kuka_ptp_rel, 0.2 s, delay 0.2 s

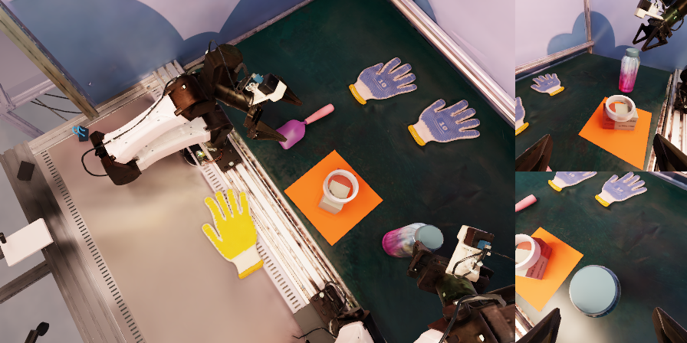R joints -8 51 54 -60 -31 -39, 227 -254 213, 55 43 -71, 63 -78 1, 89. L joints -2 9 24 -31 52 13, 141 162 229, 54 -82 -18, -84 -55 0, 98. Camera -103 -73 898, 16 24 -96, 83 -56 0

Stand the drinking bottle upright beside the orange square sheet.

R: PTP_REL {A1 -1.56, A2 0.20, A3 1.30, A4 -2.17, A5 -0.91, A6 -1.72}
R: GRIP(90.4)
L: GRIP(98.8)
